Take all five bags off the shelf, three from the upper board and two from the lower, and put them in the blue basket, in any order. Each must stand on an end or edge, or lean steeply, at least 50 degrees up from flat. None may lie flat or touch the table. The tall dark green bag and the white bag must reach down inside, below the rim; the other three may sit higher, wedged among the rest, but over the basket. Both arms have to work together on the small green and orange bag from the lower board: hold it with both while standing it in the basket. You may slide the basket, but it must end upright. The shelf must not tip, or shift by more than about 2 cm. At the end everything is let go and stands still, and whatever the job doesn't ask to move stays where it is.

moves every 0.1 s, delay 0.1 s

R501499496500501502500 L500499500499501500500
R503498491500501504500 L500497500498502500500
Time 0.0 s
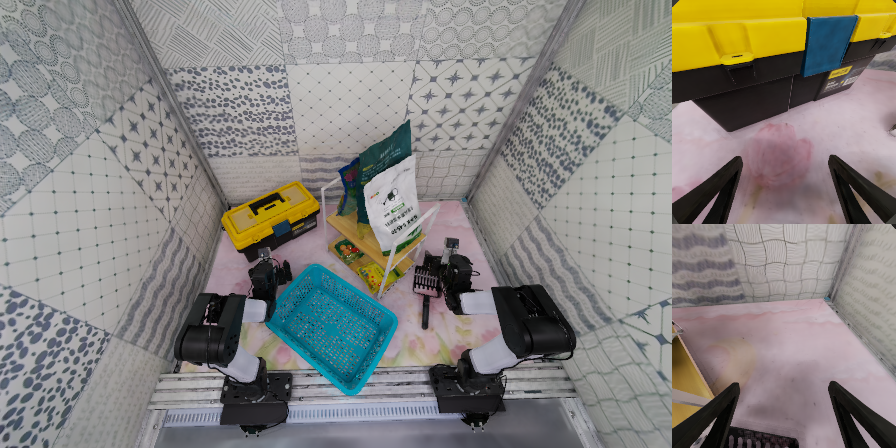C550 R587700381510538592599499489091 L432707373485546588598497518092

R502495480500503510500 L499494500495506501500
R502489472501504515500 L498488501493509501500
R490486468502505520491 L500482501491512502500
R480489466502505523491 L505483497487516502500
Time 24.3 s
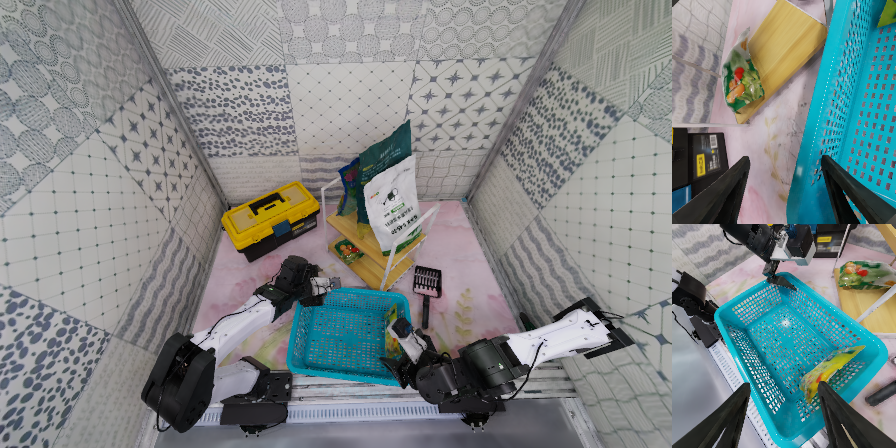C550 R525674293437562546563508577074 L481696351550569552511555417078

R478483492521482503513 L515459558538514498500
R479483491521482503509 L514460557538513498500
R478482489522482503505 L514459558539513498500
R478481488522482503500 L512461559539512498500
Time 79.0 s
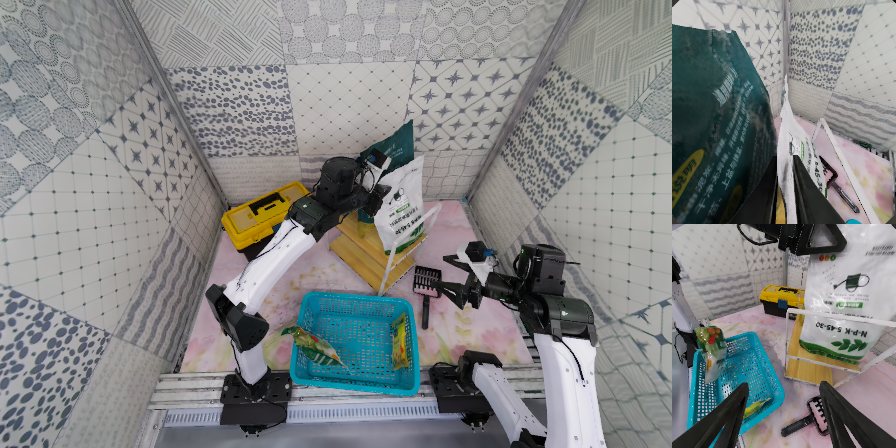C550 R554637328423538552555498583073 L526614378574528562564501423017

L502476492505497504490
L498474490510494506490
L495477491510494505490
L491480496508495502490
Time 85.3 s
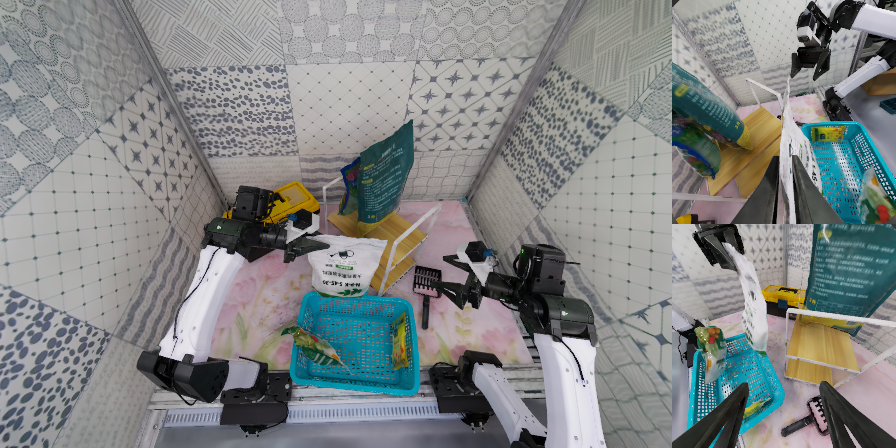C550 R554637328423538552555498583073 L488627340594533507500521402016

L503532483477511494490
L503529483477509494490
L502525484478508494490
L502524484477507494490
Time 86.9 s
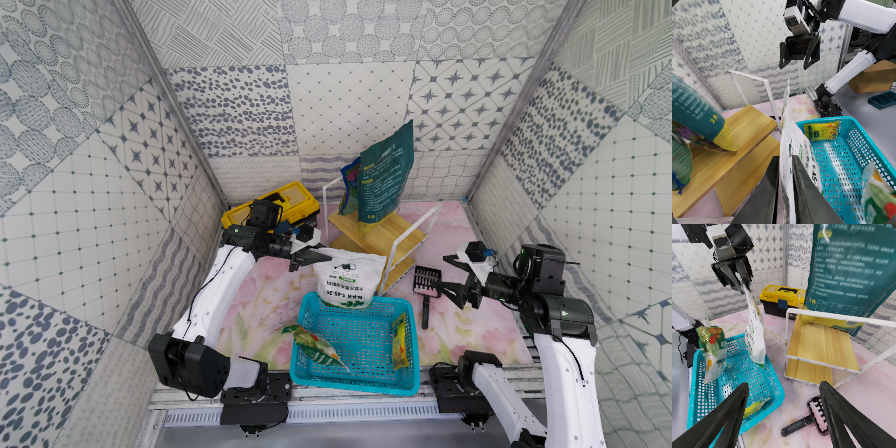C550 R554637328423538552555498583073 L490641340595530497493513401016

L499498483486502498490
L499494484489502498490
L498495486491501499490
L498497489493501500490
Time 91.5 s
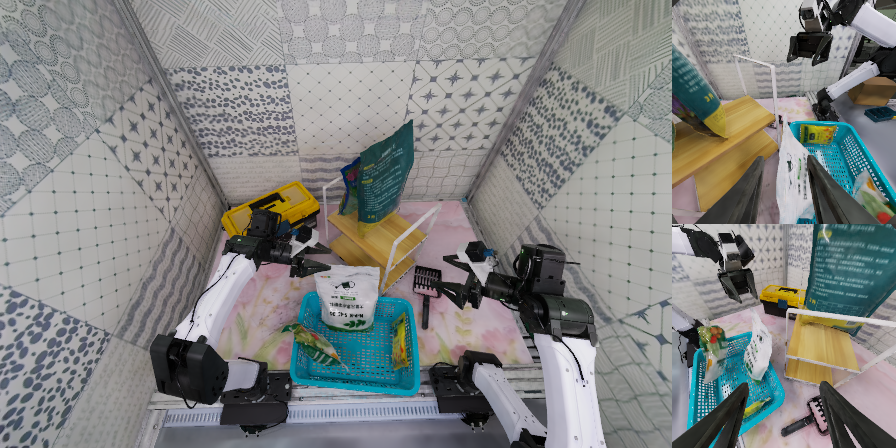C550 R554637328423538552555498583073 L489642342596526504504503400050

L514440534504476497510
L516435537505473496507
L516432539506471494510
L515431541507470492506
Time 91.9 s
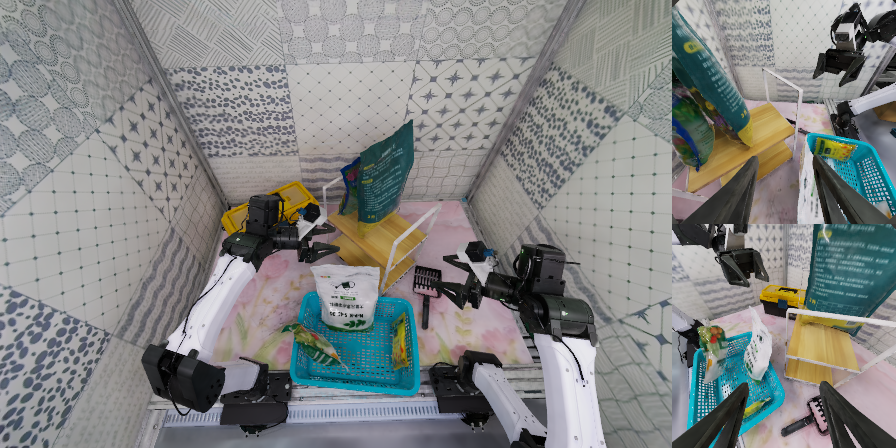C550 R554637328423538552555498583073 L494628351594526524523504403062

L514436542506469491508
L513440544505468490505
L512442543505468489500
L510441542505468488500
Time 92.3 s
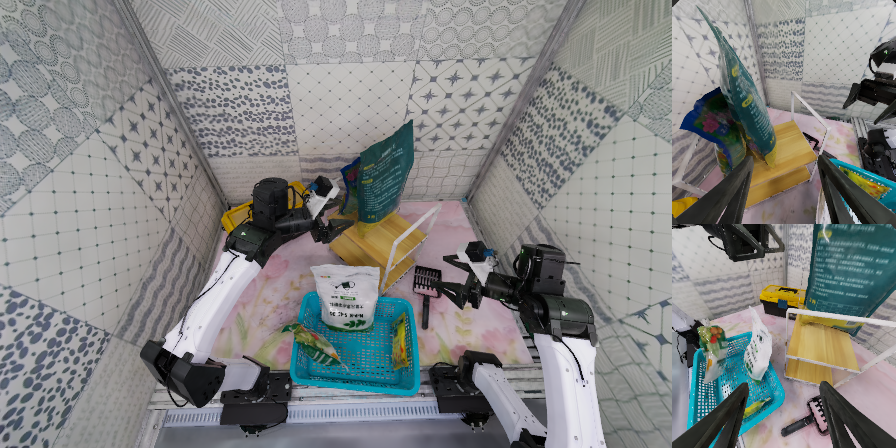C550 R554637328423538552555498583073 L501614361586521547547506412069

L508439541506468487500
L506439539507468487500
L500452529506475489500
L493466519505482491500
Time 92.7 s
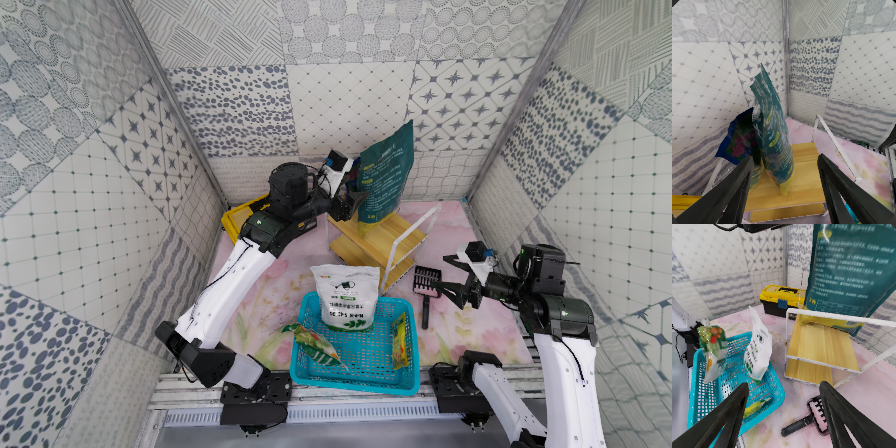C550 R554637328423538552555498583073 L506602370573514566566506425069

L489475511504488493500
L491476506505492493500
L493476504505495494500
L495476502506496494500
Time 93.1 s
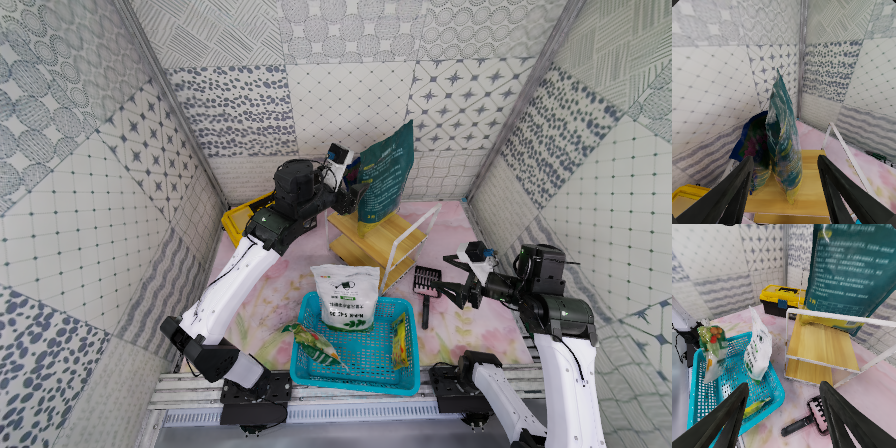C550 R554637328423538552555498583073 L505602373568514572572505431069

L496478501505497494500
L498484500504498496500
L499491499502500498500
L500495498
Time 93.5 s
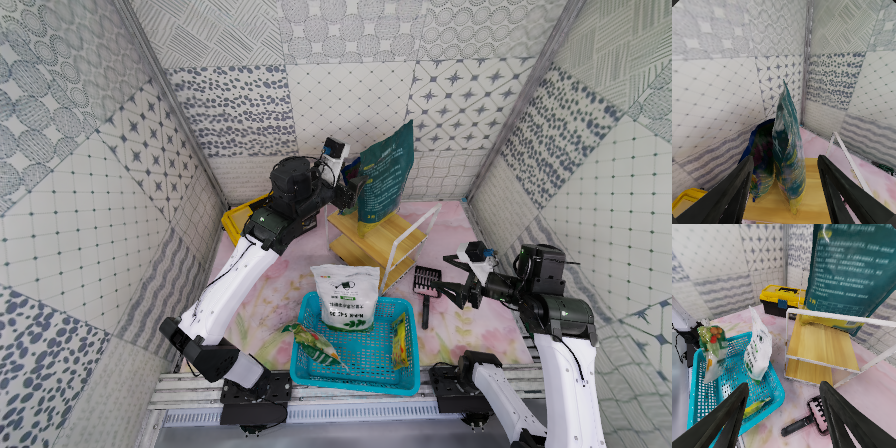C550 R554637328423538552555498583073 L503597373566508575575504434069

L501499498
L501502499
L501502499
L501502499
L501502499
L501502499
L501502499
L501502499
L501502499
L501502499
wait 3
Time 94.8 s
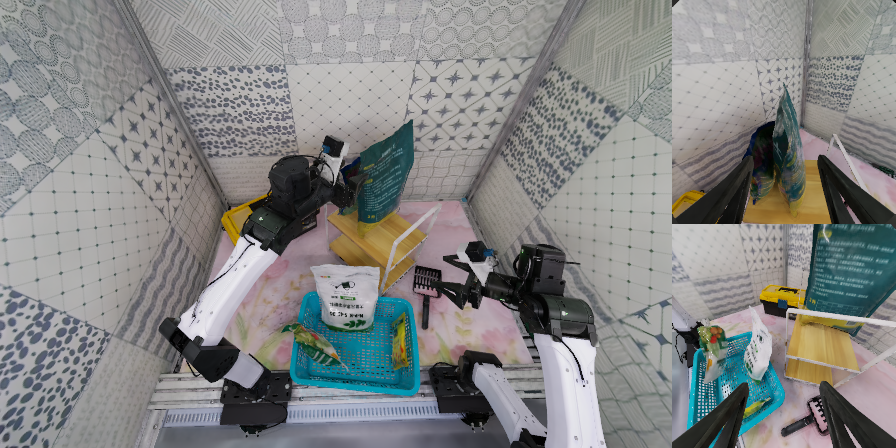C550 R554637328423538552555498583073 L503596373566507574574504433069

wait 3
L502500503
L504500505
L511501512
L517503518
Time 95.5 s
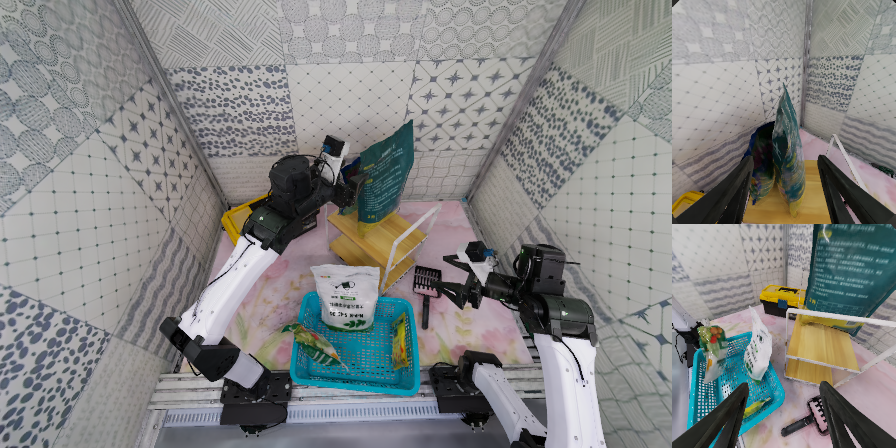C550 R554637328423538552555498583073 L504596374567507574574504433069

L524505526
L527506531
L526504531
L523503528
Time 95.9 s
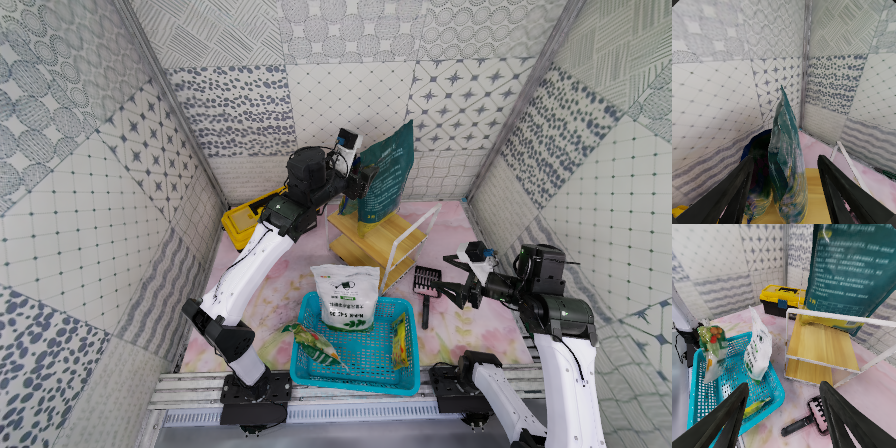C550 R554637328423538552555498583073 L513597383568507573573504432069

L519502524
L516501522
L509503515
L503505510
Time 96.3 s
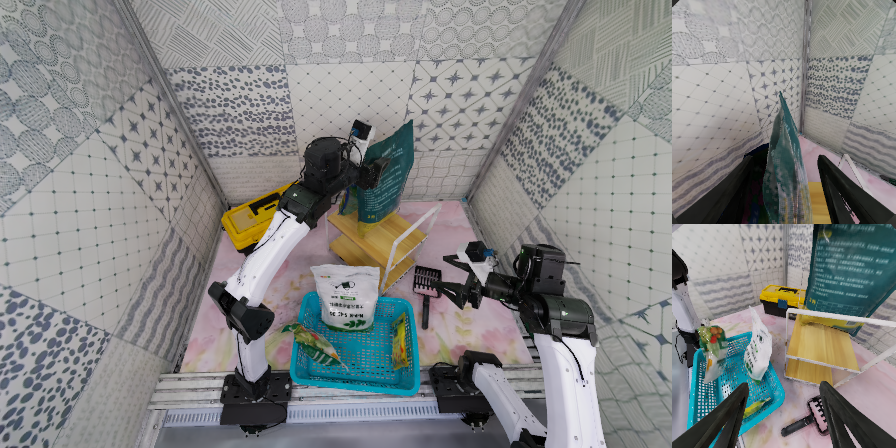C550 R554637328423538552555498583073 L519596389568506573573505431069

L500508506499497502460
L500507506499498502460
L501507506499498501460
L501507506499498501469
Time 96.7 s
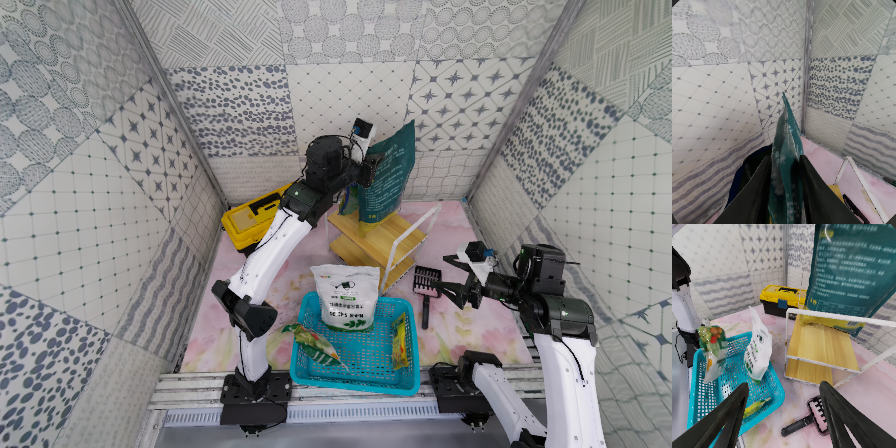C550 R554637328423538552555498583073 L519596389568506573573505432027

L501507505499499501474
L501507505499499501477
L501507505499499501477
L501507505499499501477
L501506505
L501506505
L501504504
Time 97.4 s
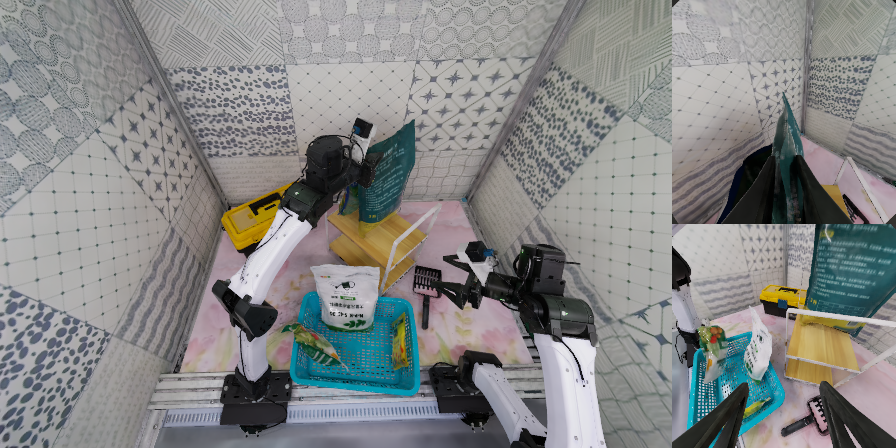C550 R554637328423538552555498583073 L519596390568506574573505432023

L500501502
L500492499
L500484496
L501476489501499498490
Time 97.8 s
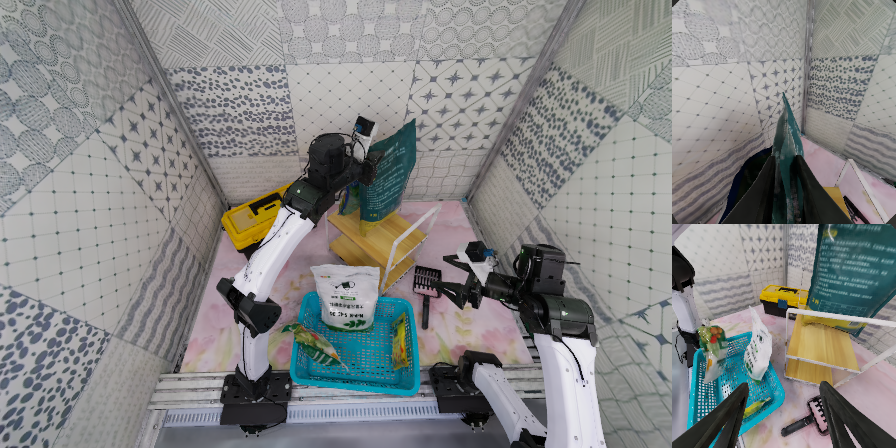C550 R554637328423538552555498583073 L520595392567508574574505432023

L501468480503499495490
L501460470507500490490
L503452463510501486490
L500453465510502486490
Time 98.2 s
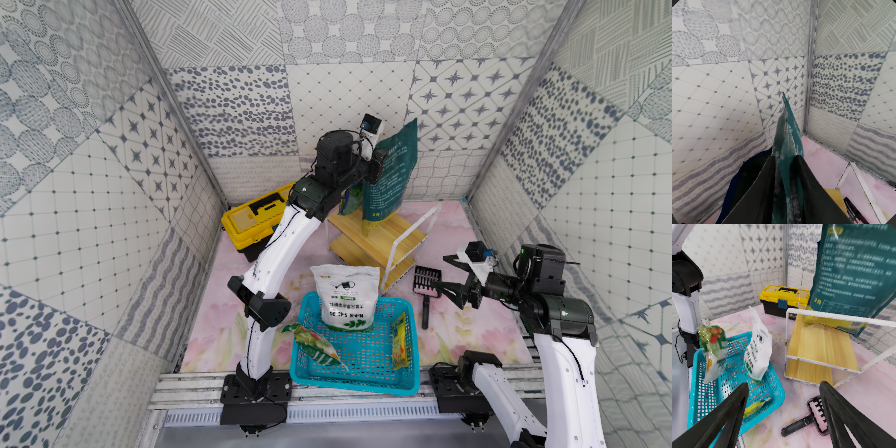C550 R554637328423538552555498583073 L523595391564508577576506436023

L497452469509503486490
L495452473508505487490
L492451474507505487490
L492451474507505487490
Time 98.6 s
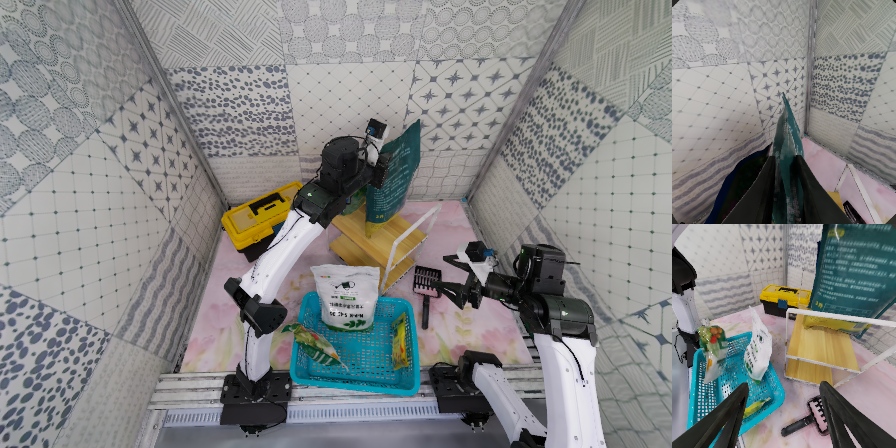C550 R554637328423538552555498583073 L524595389563507577577507437023

L492451474507505487490
L492452475507505487490
L491452476507505488490
L489453479509503489490
L486454485510501490490
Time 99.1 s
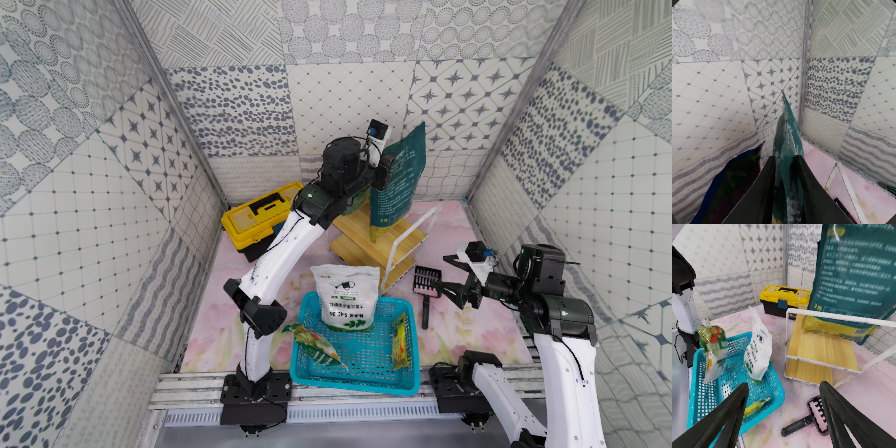C550 R554637328423538552555498583073 L527595385568508573573501432023

L483456493512498491490
L484462499511496492490
L490471503510496494490
L495482506508496496490
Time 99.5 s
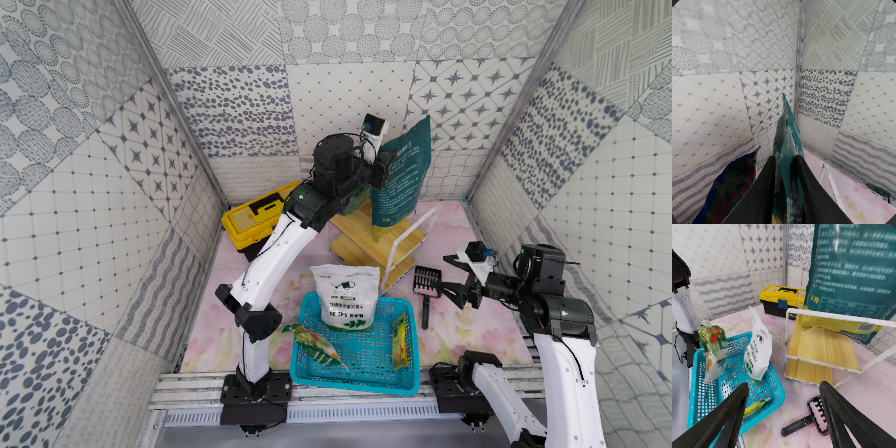C550 R554637328423538552555498583073 L524586380569500572572501431023

L498490507506497498490
L498494507504497498490
L499498506
L501501505
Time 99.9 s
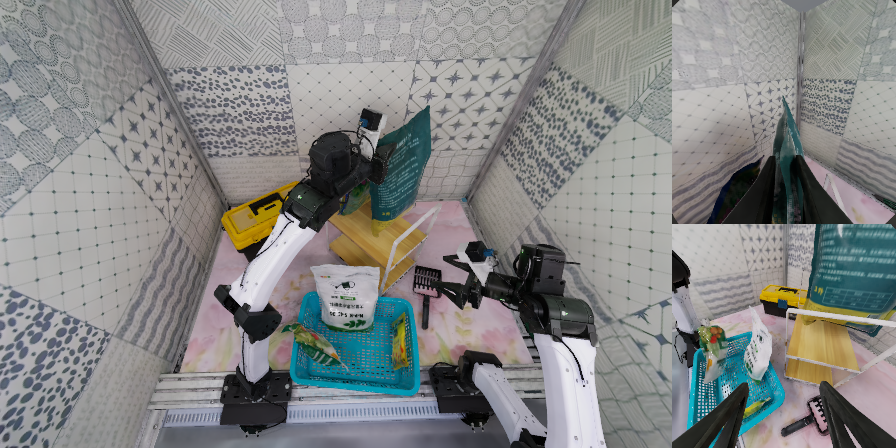C550 R554637328423538552555498583073 L523583381567495574574502433023

L503503503
L504504502
L504505502
L504505502
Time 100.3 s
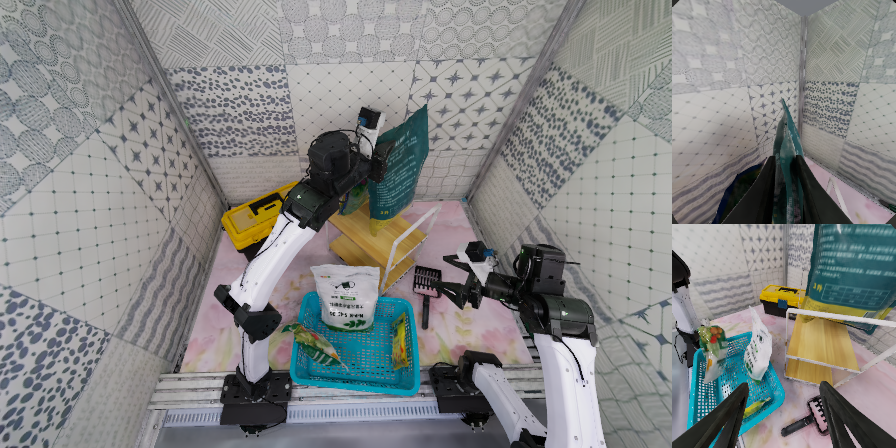C550 R554637328423538552555498583073 L523582382567494574575503433023

L504505502
L504505502
L504505502
L503504502
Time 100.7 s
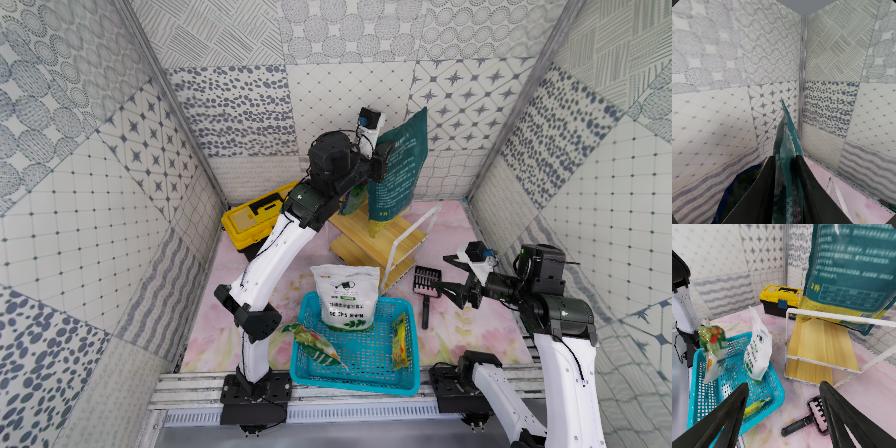C550 R554637328423538552555498583073 L523583382567494574575503433023

L502502501
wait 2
L499498499
L496496498
L488490493
L480484487500501500490
L468478482501503501490
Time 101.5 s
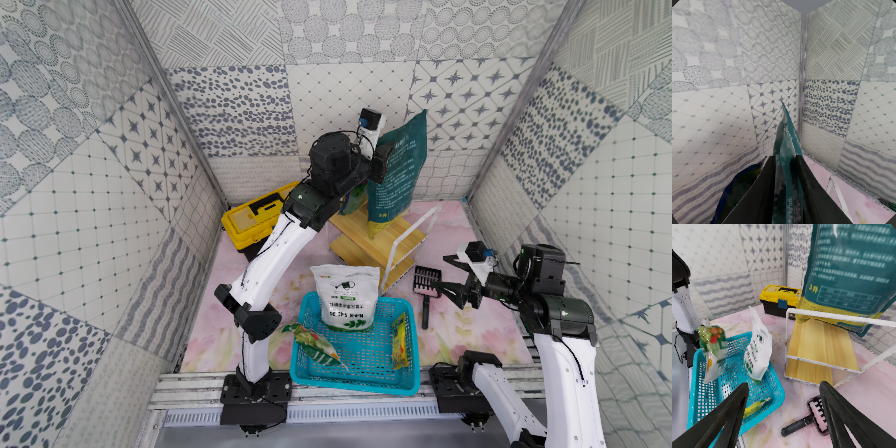C550 R554637328423538552555498583073 L523584382567495574575503433023

L458471475502505502490
L456465470503506501490
L453458461506508500490
L453456455507510500490
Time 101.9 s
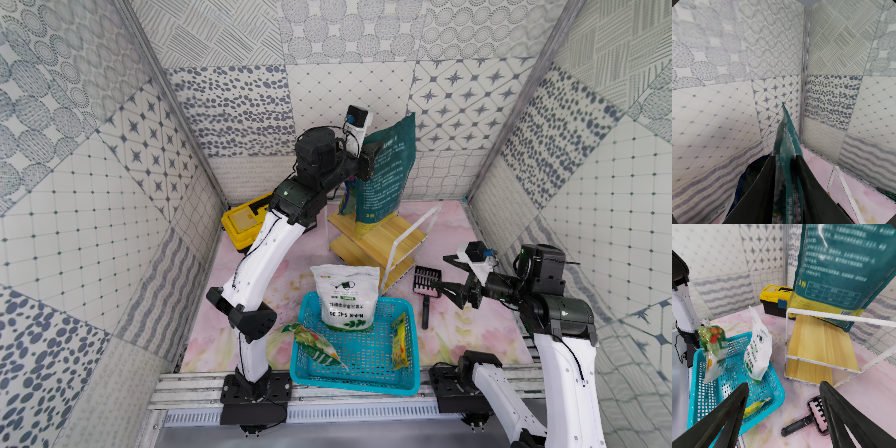C550 R554637328423538552555498583073 L513581382568498573573504432023

L459462456506511500490
L461469456504511501490
L463476458503512502490
L468484461501511503490
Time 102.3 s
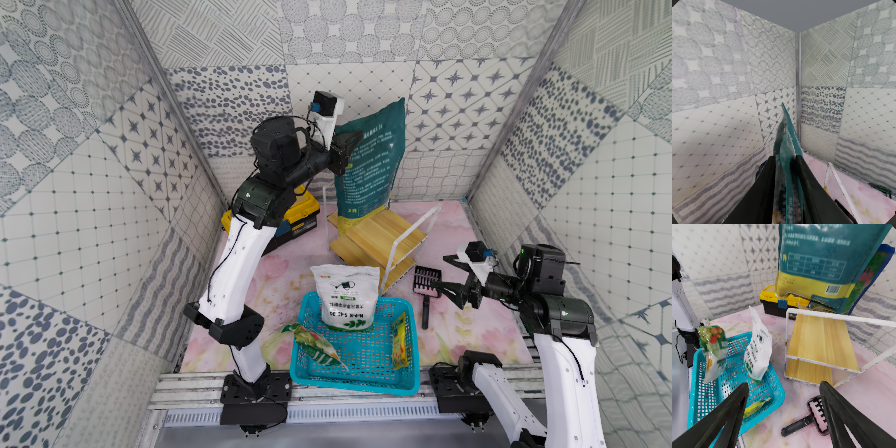C550 R554637328423538552555498583073 L501570373573492567568507427023

L468487460501512504490
L467487457500512504490
L470489458500512503490
L470491454499512503490
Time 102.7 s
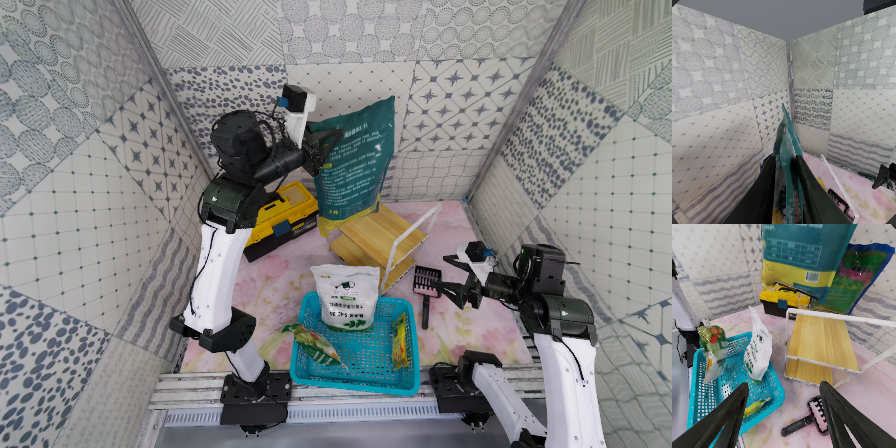C550 R554637328423538552555498583073 L491565366578491561562510422023

L471494452498512503490
L475499456496512503490
L476502456495513503490
L477504456493513503490
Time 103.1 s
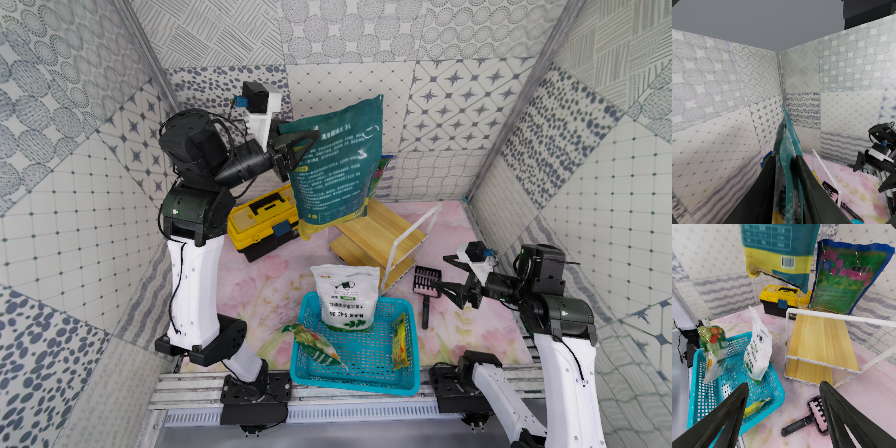C550 R554637328423538552555498583073 L481560354584488554555514418023

L481508460491512503490
L487511457489514503490
L493514454486517502490
L496516460485515501490
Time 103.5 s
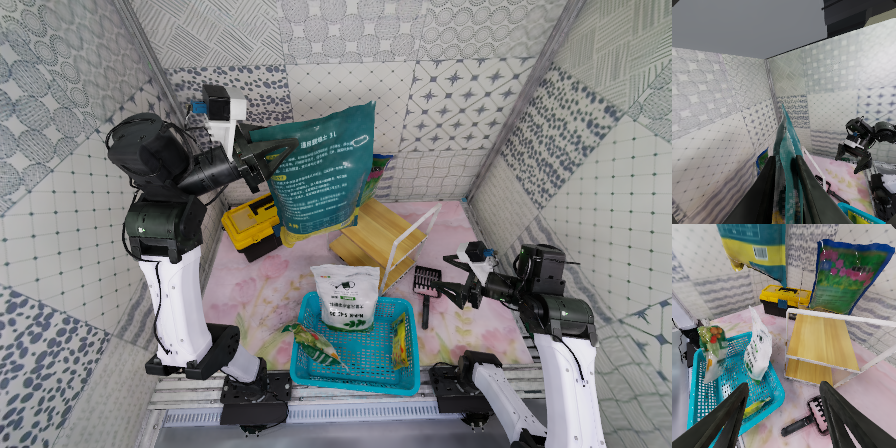C550 R554637328423538552555498583073 L475556341589488544545518413023

L506525464482516500490
L516531469482517500490
L516531484482513500490
L519536493483512500490
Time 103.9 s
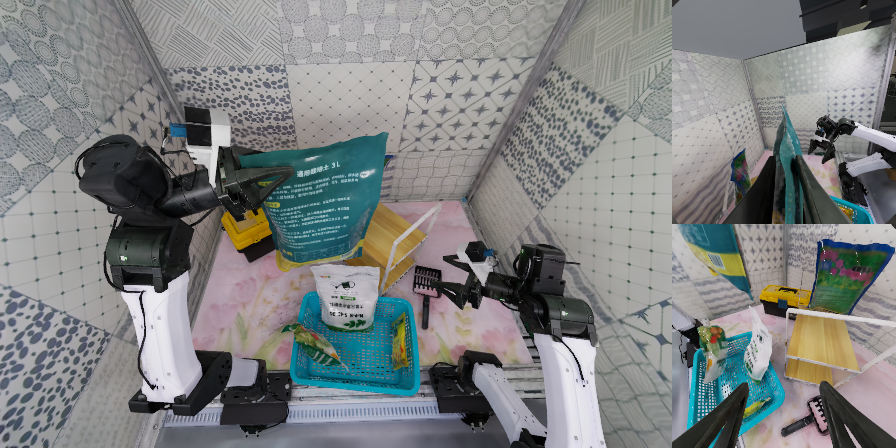C550 R554637328423538552555498583073 L478560325596490527529514405023

L521541501483510501490
L521543507483507501490
L522544508484506501490
L522546509485504502490
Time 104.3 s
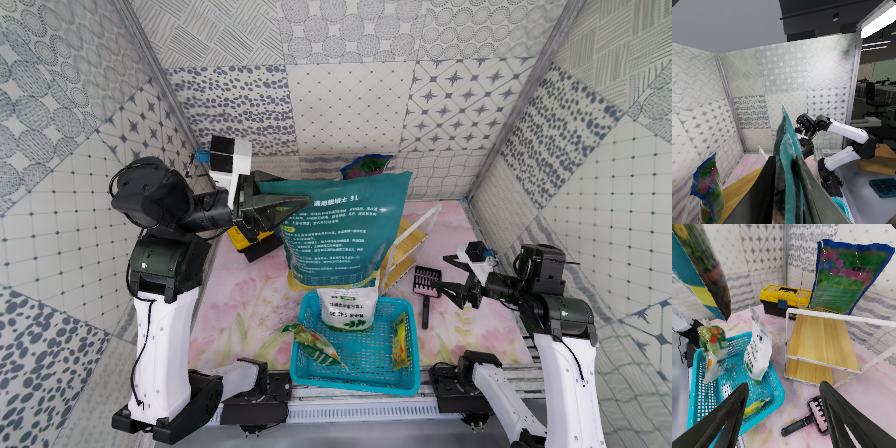C550 R554637328423538552555498583073 L485568320599490513514510402023

L518542510486502502490
L517544514486498502490
L516549518487495502490
L513543519488494503490
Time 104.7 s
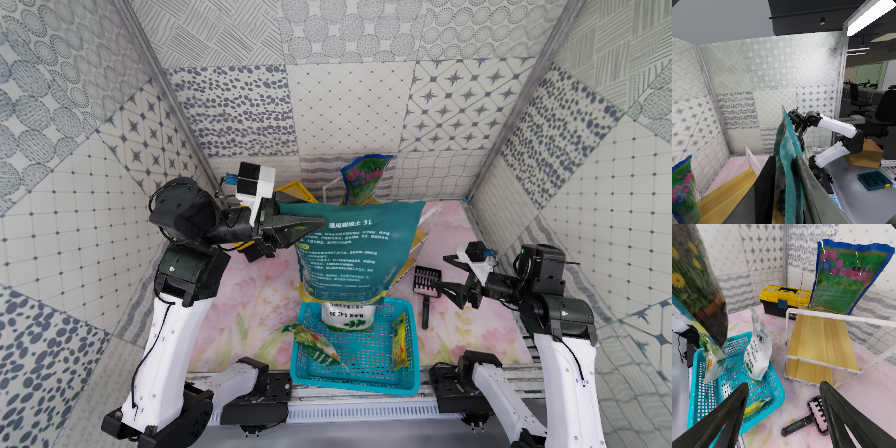C550 R554637328423538552555498583073 L490579318599489507507508401023

L512546519488494503490
L511548519490494503490
L509543517490494503490
L507542514489495504490
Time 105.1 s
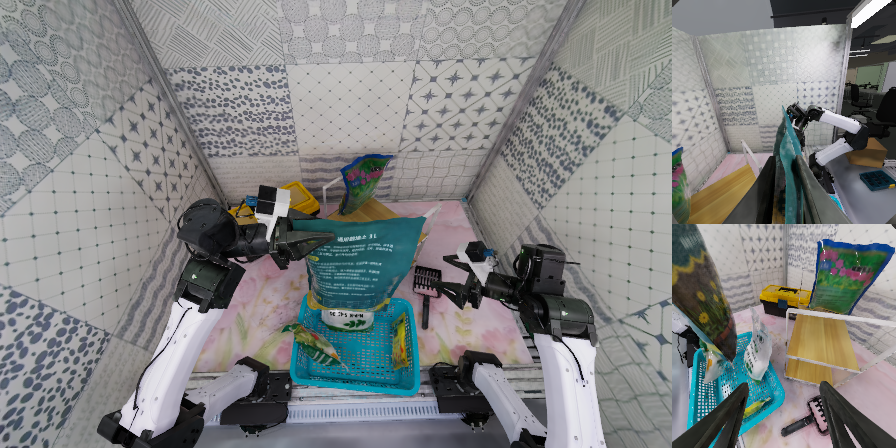C550 R554637328423538552555498583073 L493590320599489507508506400023

L505537513491494504490
L504539511491494504490
L504532511490495504490
L504530512490496504490
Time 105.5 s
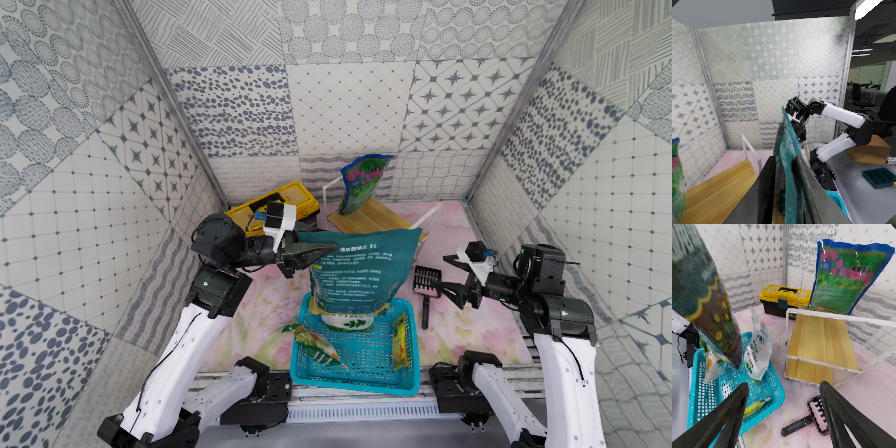C550 R554637328423538552555498583073 L493597320599489508509506401023

L504529512490496504490
L504530512489496504490
L504529511489496504490
L504527511489496504490
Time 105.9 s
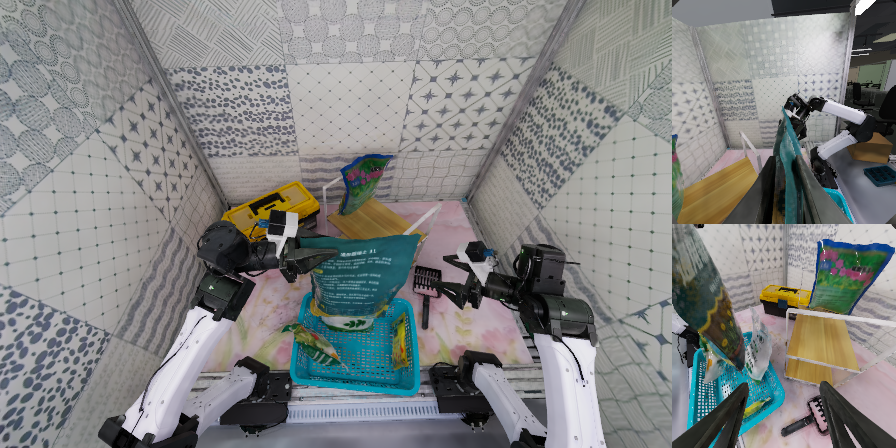C550 R554637328423538552555498583073 L493601320599488508509507401023

L504526511489496504490
L504526511488496504490
L504526511488496505490
L504524511488496505490
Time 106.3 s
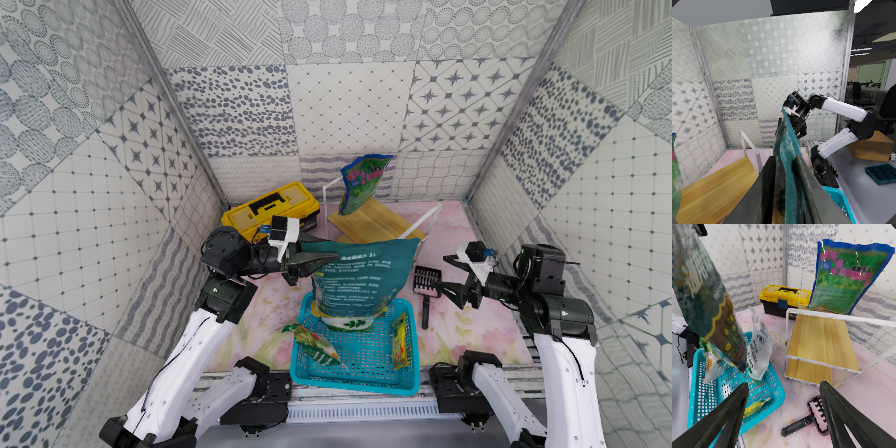C550 R554637328423538552555498583073 L494603320599488508509508401023

L503521511488496505490
L503520511488495505490
L503519512488495505490
L503520512488495505490
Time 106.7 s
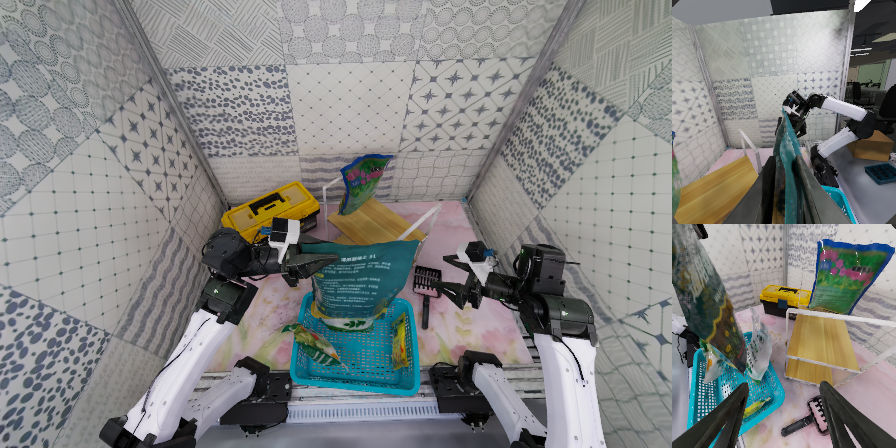C550 R554637328423538552555498583073 L493603320599487508509508401023

L504521513488496505490
L504521512488496505490
L503519509488498505490
L503516506490499505490
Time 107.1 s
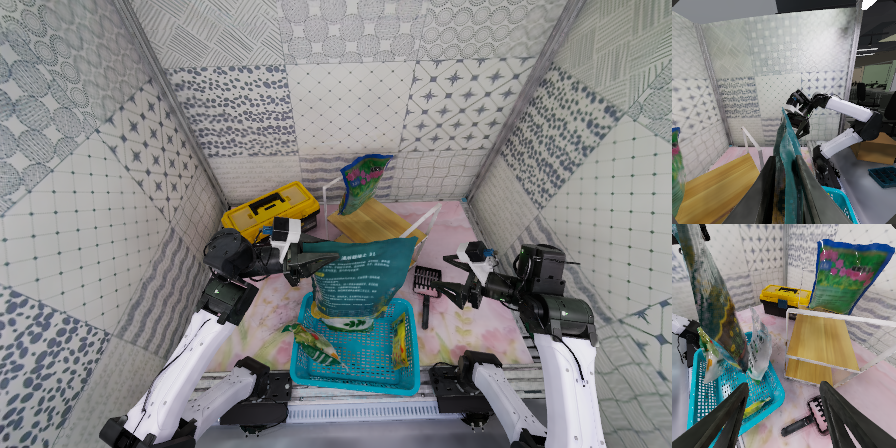C550 R554637328423538552555498583073 L494605322599488512513505401023

L502513503492500504490
L502510502494501503490
L501507501495501502490
L501504499497502501490
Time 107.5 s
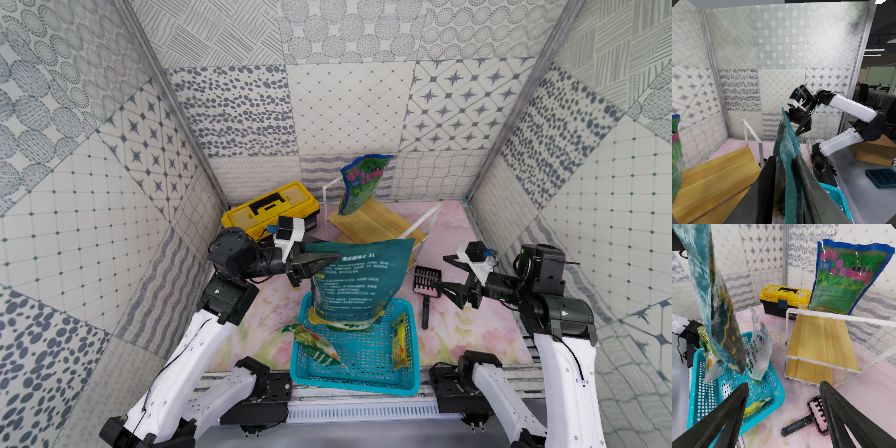C550 R554637328423538552555498583073 L494608323599492514514499401023

L500501498
L500500498
L500499498
L500499498
L500502497
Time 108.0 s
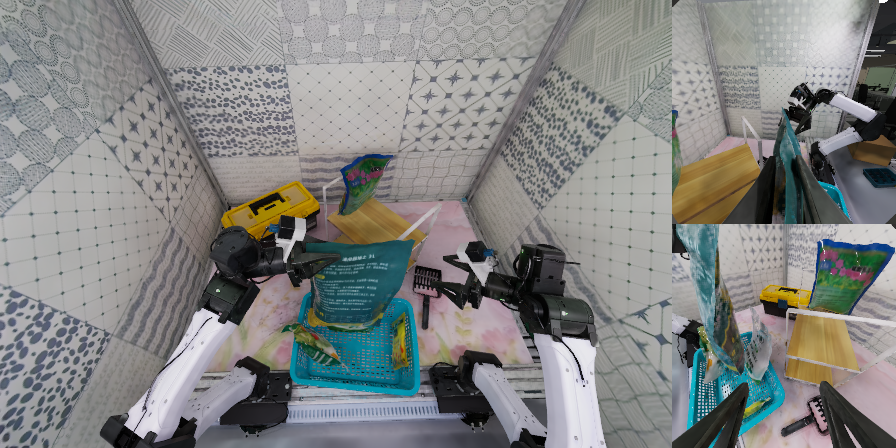C550 R554637328423538552555498583073 L494609323599493514513498401023

L499505497501501499490
L498514495501501497490
L497521493502500496490
L495528490502500494490
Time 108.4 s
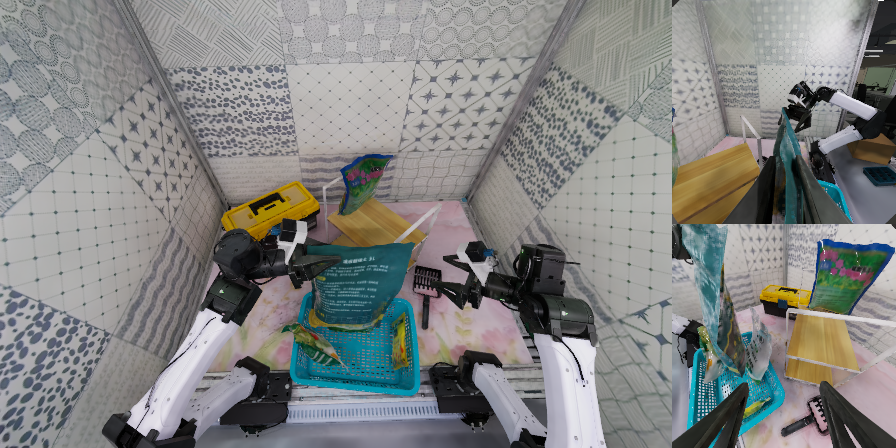C550 R554637328423538552555498583073 L494614323599492513513499401023

L494530489502500493490
L494530489502500492490
L494526489503500492490
L493521489504499493490
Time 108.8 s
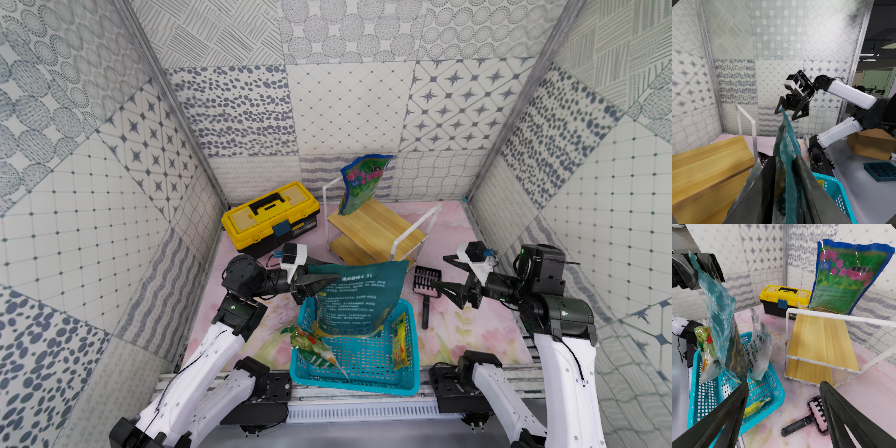C550 R554637328423538552555498583073 L494629320599488512512497401023

L493518489505499494490
L493517490504499495490
L494518492503499496490
L495518494503498496490
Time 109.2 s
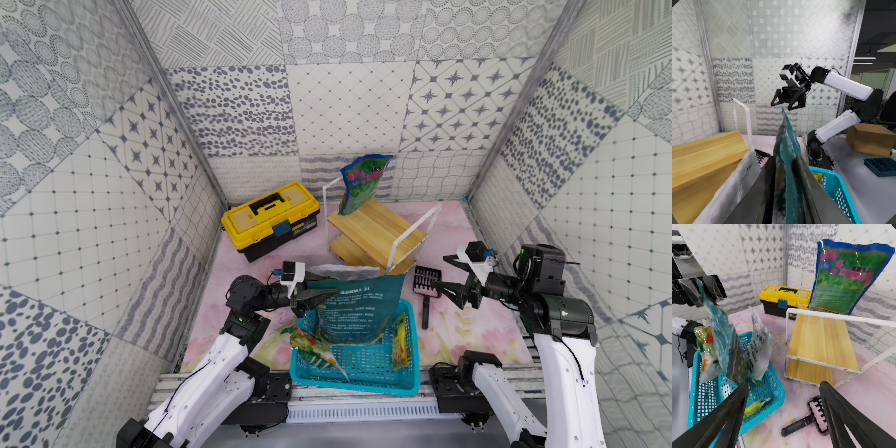C550 R554637328423538552555498583073 L493638317598485511511498401023

L496516496503498497490
L497509498503498497490
L497505499503498497490
L497505500503498497490
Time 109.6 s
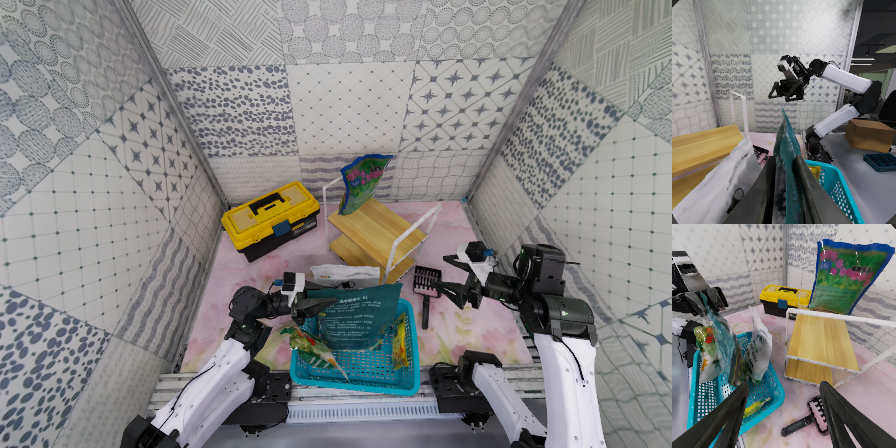C550 R554637328423538552555498583073 L492644315598484511511498401023

L498506501503498498490
L498502502503497498490
L498504504502497499490
L498507505501497499490
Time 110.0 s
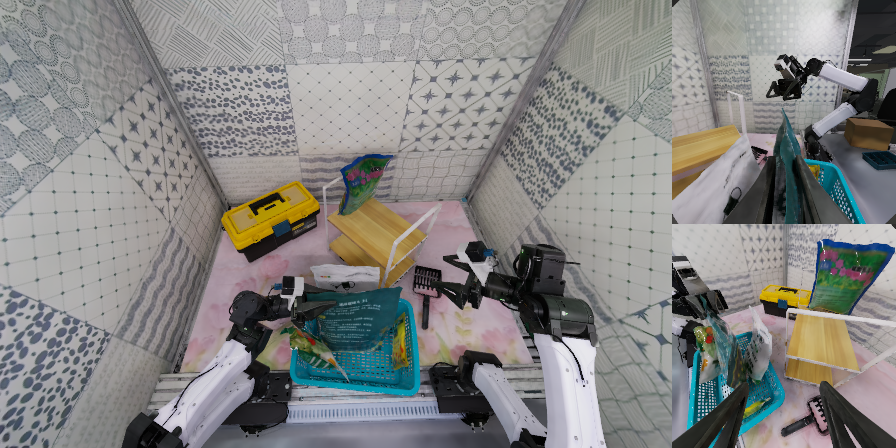C550 R554637328423538552555498583073 L492645314598482510510500400023

L499510505501497499490
L499513506501496500490
L499513506500496500490
L499512506500496501490
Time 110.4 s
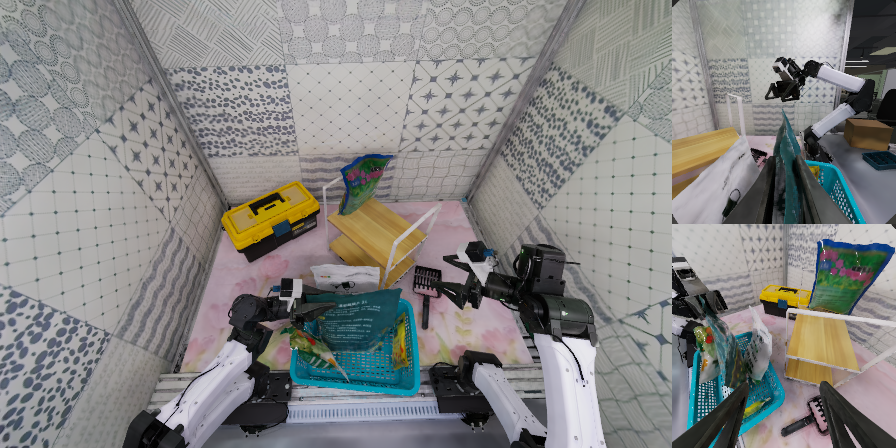C550 R554637328423538552555498583073 L492645313598480509509501400023

L500512507500496501490
L500512508500496502528
L500512508499496502528
L500512508499496502523
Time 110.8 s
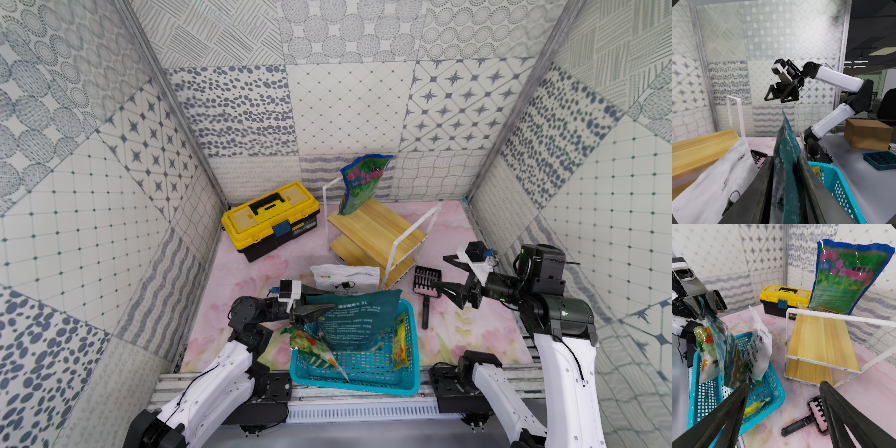C550 R554637328423538552555498583073 L491644313597478509510505401049

L501516508495497503500
L501517506494498504500
L502515505494499503500
L501511503495500503500
